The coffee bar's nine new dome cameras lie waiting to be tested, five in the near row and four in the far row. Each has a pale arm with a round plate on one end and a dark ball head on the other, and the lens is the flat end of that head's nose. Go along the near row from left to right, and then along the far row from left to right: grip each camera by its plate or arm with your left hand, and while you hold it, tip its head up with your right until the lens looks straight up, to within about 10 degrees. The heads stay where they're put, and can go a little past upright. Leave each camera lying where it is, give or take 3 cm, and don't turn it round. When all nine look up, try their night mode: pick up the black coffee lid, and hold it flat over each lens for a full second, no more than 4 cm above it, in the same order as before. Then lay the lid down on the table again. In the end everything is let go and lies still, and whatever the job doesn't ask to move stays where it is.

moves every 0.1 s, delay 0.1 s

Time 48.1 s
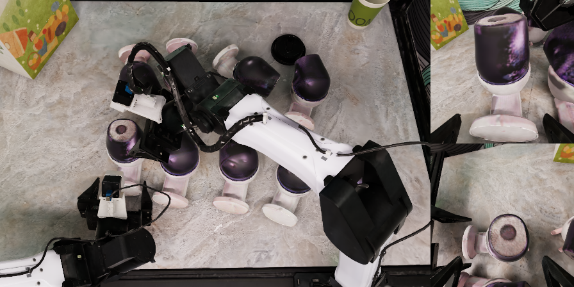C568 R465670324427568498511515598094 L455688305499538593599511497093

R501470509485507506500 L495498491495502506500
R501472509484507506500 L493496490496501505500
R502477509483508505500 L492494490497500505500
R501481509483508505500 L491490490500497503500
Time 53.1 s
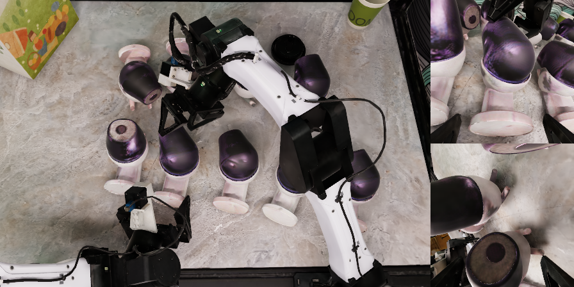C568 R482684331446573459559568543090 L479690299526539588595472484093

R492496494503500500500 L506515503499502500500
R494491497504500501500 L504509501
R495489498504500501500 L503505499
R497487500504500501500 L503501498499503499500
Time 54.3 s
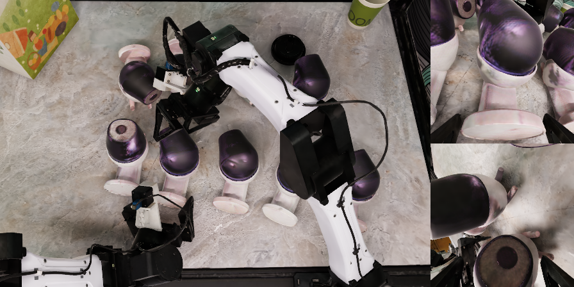C568 R480684329446574460559568544090 L481695300527541587595473483093

R500503501
R500503501
R500502501
R500503501
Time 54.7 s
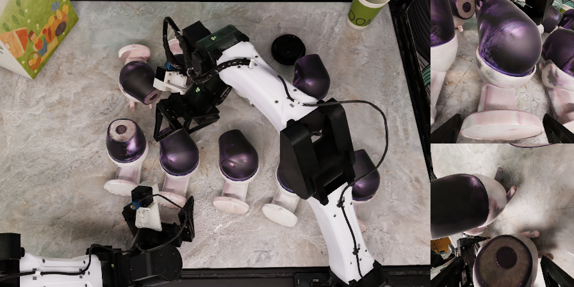C568 R480684329446574460559567544090 L481695300528541587595473483093

R500502501
R500502501
R500502501
R500502501
R498503504500501500460 L500500500500500500467
R496503506500501500460 L500500501500500499467
R493496514509503504479 L500500501500500499483
R491487520519505508486 L500500500500500500484
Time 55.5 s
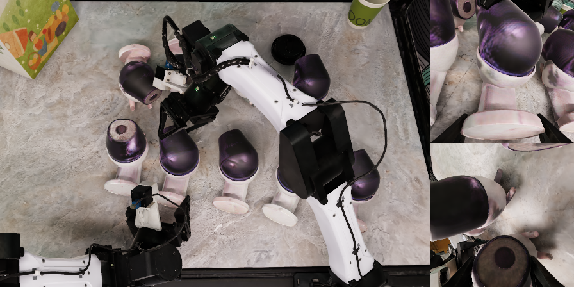C568 R480684329446574460559567544064 L481695300528541587595472483077

R491479522531509512486 L501500500500500500484
R490472526541511515486 L500501500
R492468525547513515490
R493465524550516515490 L500500500
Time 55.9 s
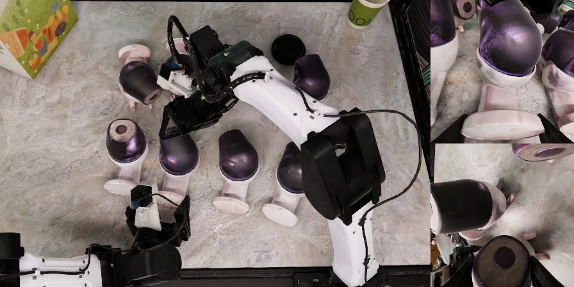C568 R481681329439576479558562553064 L481695300528540587594472483078

R496461522553518514490
R497457521556520514490
R499456517558520513490
R501455514560521512490 L499502500501501503490
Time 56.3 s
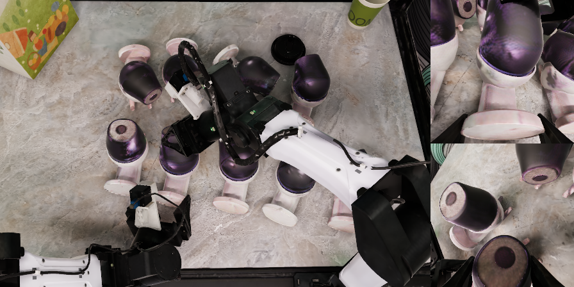C568 R483677326432571518561541568064 L481695300528540587594469483078

R502461507558520510490 L499502500501501503490
R503467501555519508490 L499501500501501503490
R503484495541512504490 L500501500501501503490
R503501489528506499490
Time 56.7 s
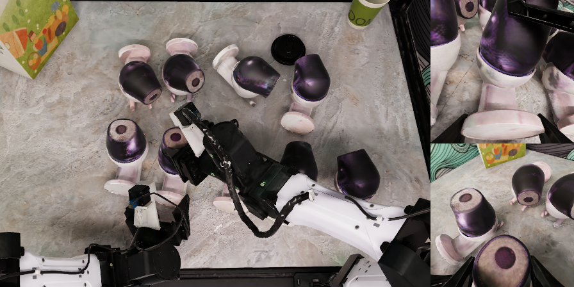C568 R483675322433550556569512572063 L480695300528540587594470484078

R503501494517503498490
R503501497510501498490
R502502498506500498490
R501502498506499498490
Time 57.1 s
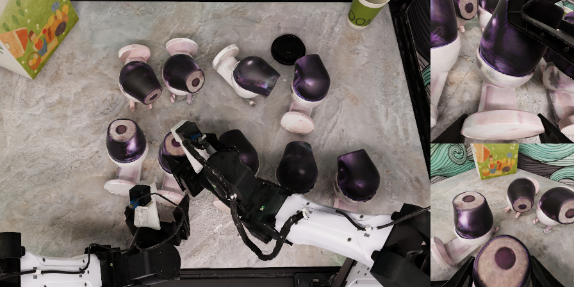C568 R484675320436540565572502570063 L480695300527540587594472483078

R501502498505499497490
R501502498505499497490
R501502499504499497490
R501502499503499498490
